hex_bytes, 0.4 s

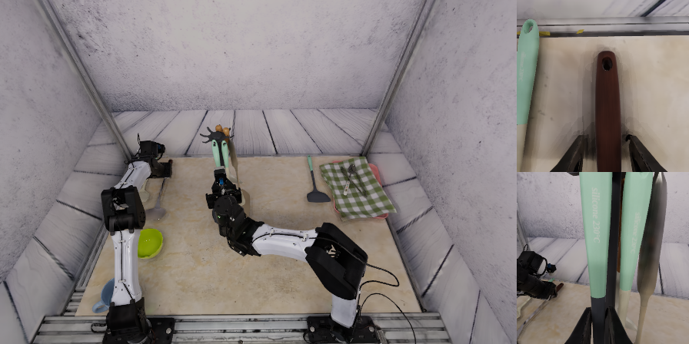R -122 605 518, -23 -4 97, 97 0 23, 11. L -433 871 777, 0 83 56, 100 0 0, 40. Camera 891, 0 74 67, 100 0 0

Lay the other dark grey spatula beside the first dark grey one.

82B6EE7AD52572783EFFF8008008008008008008A2
